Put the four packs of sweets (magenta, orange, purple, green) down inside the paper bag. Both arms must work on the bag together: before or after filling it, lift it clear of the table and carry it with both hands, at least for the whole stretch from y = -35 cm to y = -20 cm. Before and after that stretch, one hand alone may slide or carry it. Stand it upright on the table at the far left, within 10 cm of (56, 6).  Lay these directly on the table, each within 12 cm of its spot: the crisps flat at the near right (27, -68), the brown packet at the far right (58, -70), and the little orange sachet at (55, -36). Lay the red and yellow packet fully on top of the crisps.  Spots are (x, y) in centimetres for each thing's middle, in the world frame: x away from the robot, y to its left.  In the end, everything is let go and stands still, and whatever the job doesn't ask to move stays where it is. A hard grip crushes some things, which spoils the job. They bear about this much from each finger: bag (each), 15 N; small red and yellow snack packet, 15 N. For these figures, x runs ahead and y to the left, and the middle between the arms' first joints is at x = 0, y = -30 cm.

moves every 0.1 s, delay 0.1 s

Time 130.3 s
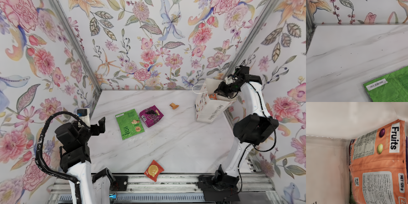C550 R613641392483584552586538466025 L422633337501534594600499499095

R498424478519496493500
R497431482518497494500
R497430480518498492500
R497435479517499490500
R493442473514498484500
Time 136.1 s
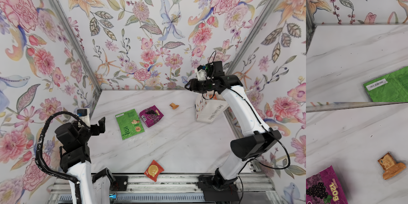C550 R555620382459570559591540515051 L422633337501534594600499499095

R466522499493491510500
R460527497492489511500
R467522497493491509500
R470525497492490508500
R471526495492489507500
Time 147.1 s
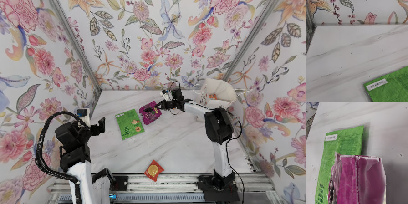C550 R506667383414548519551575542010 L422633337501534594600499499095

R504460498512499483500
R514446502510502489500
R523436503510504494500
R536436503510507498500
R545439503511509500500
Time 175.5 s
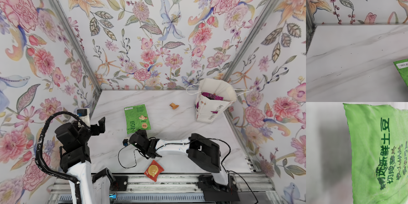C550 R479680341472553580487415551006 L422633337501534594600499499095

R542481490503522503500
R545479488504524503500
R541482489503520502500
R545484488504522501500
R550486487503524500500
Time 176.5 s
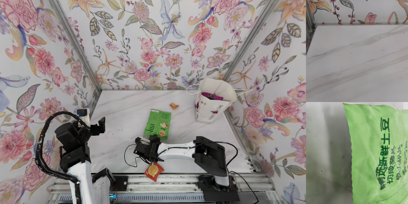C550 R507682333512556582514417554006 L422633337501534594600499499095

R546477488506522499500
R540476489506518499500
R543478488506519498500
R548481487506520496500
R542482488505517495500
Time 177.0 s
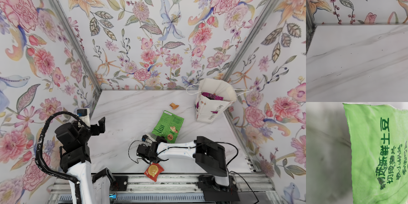C550 R519681329530556577530418548006 L422633337501534594600499499095

R544483487504518495500
R548486486503520495500
R543488488502517494500
R547489486501518493500
R554490485500520492500
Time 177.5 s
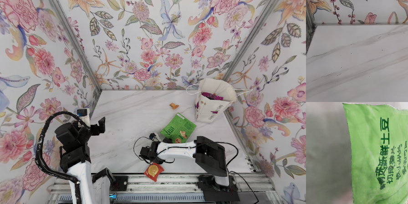C550 R531680324545556570542418538006 L422633337501534594600499499095

R550490487499517491500
R553489486498518491500
R554487485499519492500
R549485486499516492500
R552482487499517493500
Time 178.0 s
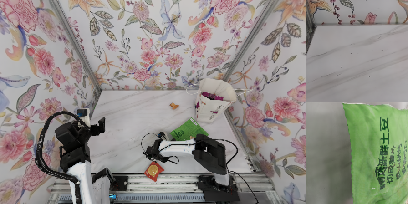C550 R545682321561556556550418528006 L422633337501534594600499499095

R554481489499517494500
R554481490498516493500
R556481493498515492500
R555483496497514492500
R558483498497513492500
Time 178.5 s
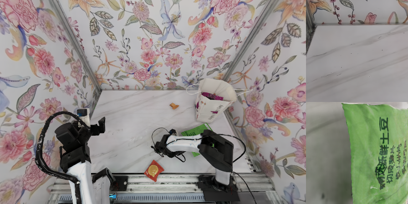C550 R559682319570558542556419518006 L422633337501534594600499499095

R543484498498509493500
R539485503498505494500
R540486509498502494500
R547486513497501493500
R539484512498499492500
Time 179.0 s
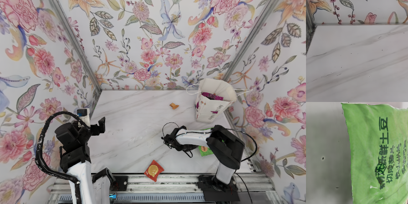C550 R574683320576559529559420509006 L422633337501534594600499499095

R534488513498496491500
R532492514497495491500
R533495514497496491500
R527491510498496492500
R516494505498494492500
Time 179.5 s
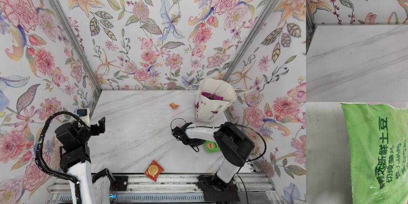C550 R588685326577559522560420505006 L422633337501534594600499499095

R510497501498493492500
R509500499498494492500
R509501498498495491500
R510500498497496490500
R510499497497496490500
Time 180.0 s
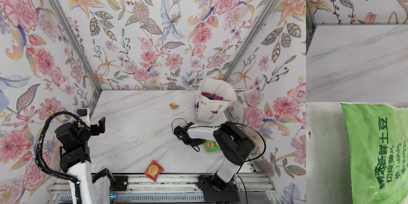C550 R589689328576560524561421505006 L422633337501534594600499499095

R510498496497496490500
R509499496497496491500
R509500495496496492500
R509498495496496492500
R508496495496497493500
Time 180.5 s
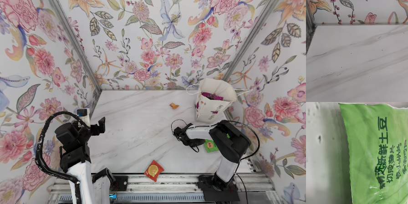C550 R589691329577558525559419506006 L422633337501534594600499499095

R508494495496497493500
R508494495496497492500
R508493494496497492500
R509493494496497492500
R509492494496497493500
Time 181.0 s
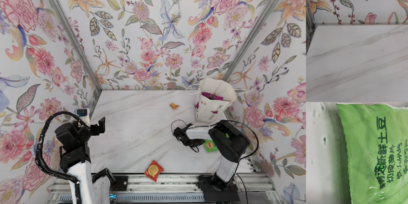C550 R589692329577558526559419506006 L422633337501534594600499499095

R508492495497498493500
R505493497498498495500
R503494499499499497500
R502497499
hold
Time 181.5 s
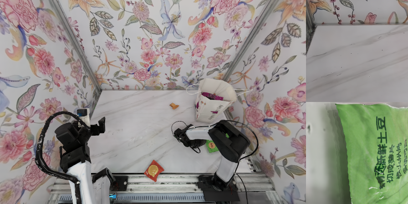C550 R591690327580554525554416509006 L422633337501534594600499499095

hold
hold
R499500500500500501518
R499500500500500501518
R499500500500500501511
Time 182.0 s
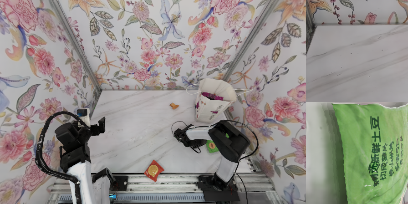C550 R592690327581554525553416510017 L422633337501534594600499499095

hold
hold
hold
R491497499
R483494498
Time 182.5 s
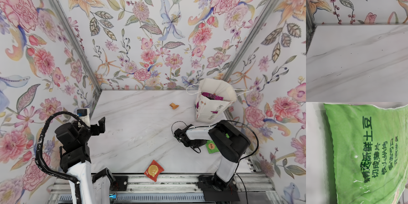C550 R592690327581553526553416510023 L422633337501534594600499499095

R475486497
R471481496501502502500
R476468493500504501500
R482457490498505500500
R491466490498505500500
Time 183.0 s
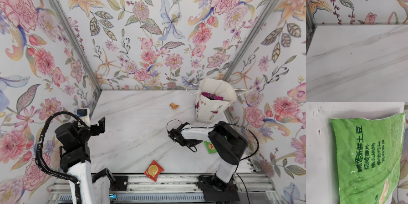C550 R582681328579553530553416510023 L422633337501534594600499499095

R497479490498504500500
R501493490497504500500
R499499493497503501500
R497501495499503502500
R497501497499503502500
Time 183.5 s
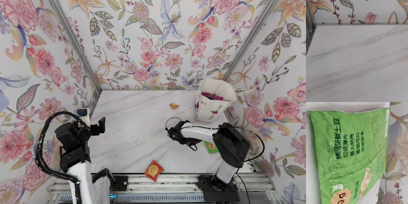C550 R581674327581552527552415510023 L422633337501534594600499499095

R497501498500502502500
R497501499
R498502500
hold
hold
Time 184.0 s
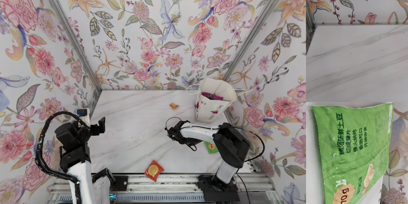C550 R581674326580554526553416510023 L422633337501534594600499499095

hold
hold
R493506497493497502510
R486510494486493505510
R480514491480490507505
R477517490477488509500
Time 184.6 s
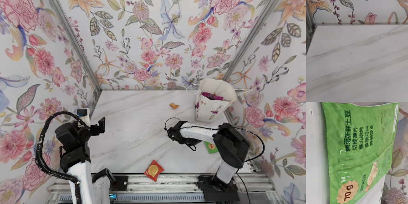C550 R579675325578557524555418516032 L422633337501534594600499499095

R475517490476486510509
R473517490476485511509
R472516490477484512505
R470515490478483512500
R470514490478482513508
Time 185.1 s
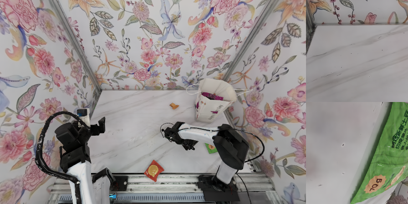C550 R570681321569571517558433546040 L422633337501534594600499499095

R469513490479481514508
R469512490480481514505
R468510490481480515500
R466508490482479515508
R465506491482479516508
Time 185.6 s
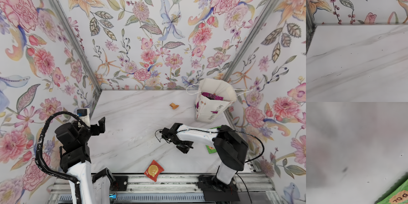C550 R562685317558581510554452570048 L422633337501534594600499499095

R465505491483478517505
R465505490484478517500
R465504489485477517508
R464502489485476518508
R463499490486476519500
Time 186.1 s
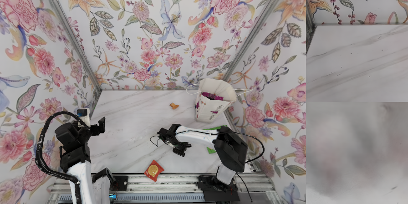C550 R551688312543590503538479590061 L422633337501534594600499499095

R463498490487476519500
R462497489488475520511
R462497488488475520511
R462495488489475520506
R462494489490475521500
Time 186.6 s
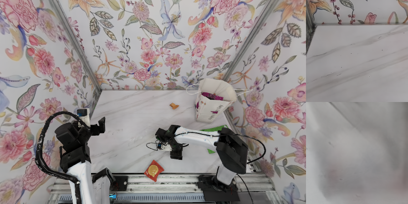C550 R542689308530595497518498598073 L422633337501534594600499499095

R462493488490474521500
R462492487491474522500
R461490487491474522510
R461488486492474523510
R462487486492474523506
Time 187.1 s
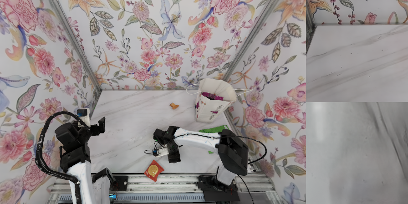C550 R532688302514598488487513598080 L422633337501534594600499499095

R462487486493473524500
R463485485493473524500
R462484485494473525500
R462482484494474525511
R462481484495474525511
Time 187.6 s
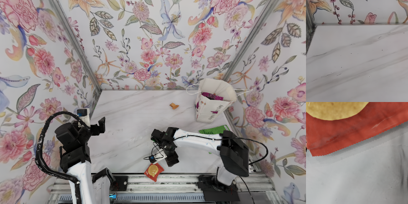C550 R523686297500598480458518589085 L422633337501534594600499499095

R470483488496480521506
R472483489497481520500
R474483489497483520500
R474482489498483520500
R477483491498486518500
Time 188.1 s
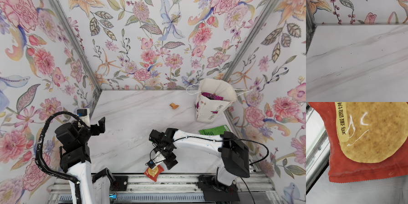C550 R516684293490596474438515577093 L422633337501534594600499499095

R479484493499488517500
R479485494499489516500
R479484493499489516500
R479484492499488516500
R479483493499488516500
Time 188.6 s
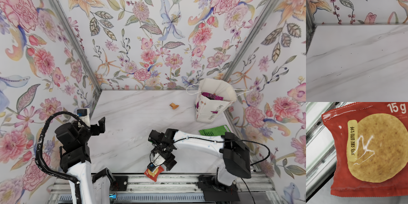C550 R513682290485594470429511569093 L422633337501534594600499499095

R480484494499489515500
R482485495499492513500
R485487496499494512500
R486488497499495511500
R487489498500496510500
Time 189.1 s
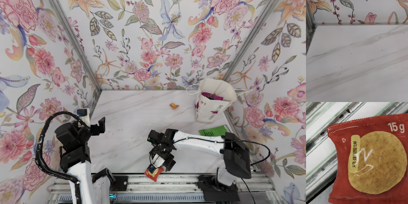C550 R511681289482593468424507564093 L422633337501534594600499499095

R488489498500497510500
R488489498500497509500
R490491498500497508500
R493494499500498505500
R496497499500499503500
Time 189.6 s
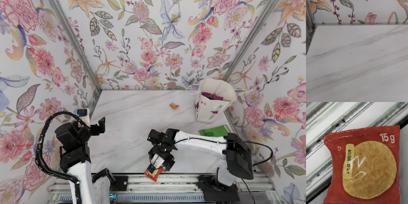C550 R508679288477592467422502562093 L422633337501534594600499499095

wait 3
R502501500
R502501500
R502501500
R502501500
R502502500
R502502500
R502502500
R498507499
R495513498
R492518497
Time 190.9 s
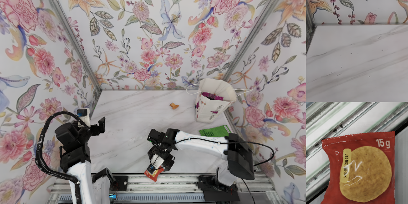C550 R507678288474591467421500561093 L422633337501534594600499499095

R491522497
R492528496499501497500
R493531495498502497500
R494532494499502497500
R494529495499502497500
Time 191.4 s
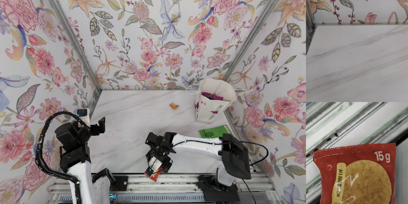C550 R504683286474591467420499560093 L422633337501534594600499499095

R494524496499502498500
R495522498499502498500
R496521498499502497500
R497521498499502497500
R498519497499502497500
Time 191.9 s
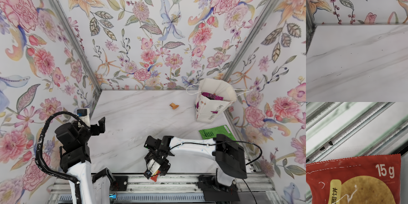C550 R502688284473591467420499560093 L422633337501534594600499499095

R500519498499502497500
R499518498499502497500
R500518498499501496500
R501517498499501496500
R501515499499501496500
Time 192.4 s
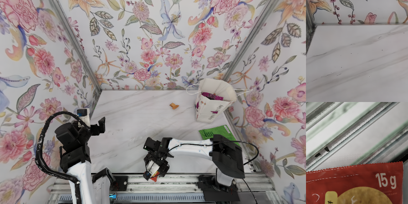C550 R501691283473590467420498560093 L422633337501534594600499499095

R502514500499502497500
R502513500499502496495
R503513499499502496495
R502512500499502496495
R502510500500501497495
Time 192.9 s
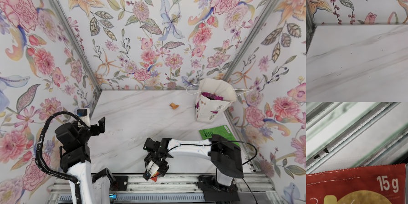C550 R501692283474591467421499561089 L422633337501534594600499499095

R502507500500501498495
R501503500501500499495
R501501501501500499495
R500501501501500500495
R500501501500500500495
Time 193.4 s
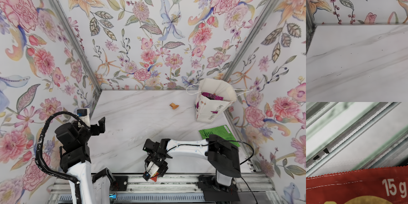C550 R501694283475591466421501561080 L422633337501534594600499499095

R500500501500500500495
R501501501500500500495
R501500501500500500495
R500500501500500500495
R501500500500500500495
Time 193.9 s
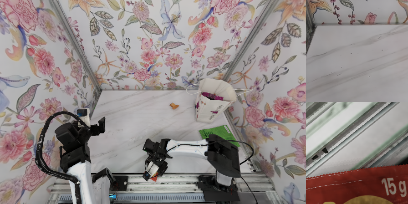C550 R501694283475591467421501562072 L422633337501534594600499499095

R501500500500500500495
R501500500500500500495
R501500500500500500495
R501500500500500500495
hold
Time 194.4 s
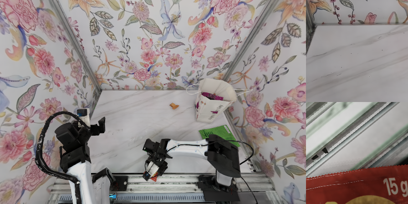C550 R501694283475591467421501562068 L422633337501534594600499499095

R501500500500500500508
hold
hold
hold
R502476500
R503453501500501499500
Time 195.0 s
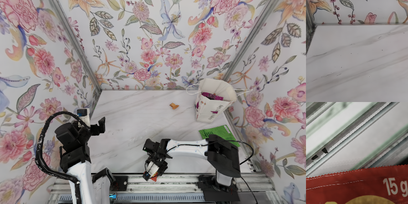C550 R501694283475591467421501562068 L422633337501534594600499499095

R513447506500508500500
R520446512501514503500
R522462512501515502500
R531480515500519499500
R534492516499521498500
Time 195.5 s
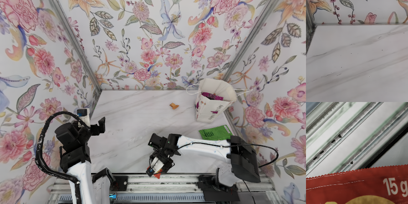C550 R507680285471591470427499568068 L422633337501534594600499499095

R527495514500517499500
R523489517501519502500
R523488519502521504500
R520490517502518504500
R522489519502519504500
